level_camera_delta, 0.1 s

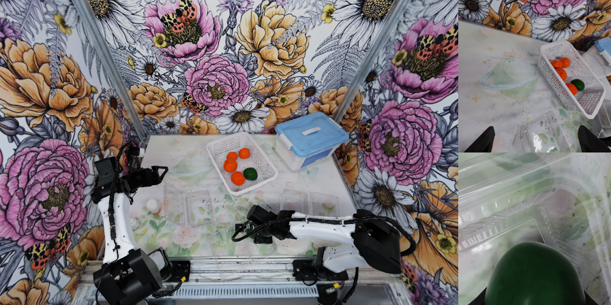R 122 862 281, -25 94 23, 3 -23 97, 58. L -279 635 437, 43 51 75, 87 -44 -20, 86. Camera 886, 1 77 64, 100 -1 0

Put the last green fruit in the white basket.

R497503508502503501469 L500500500500500500501
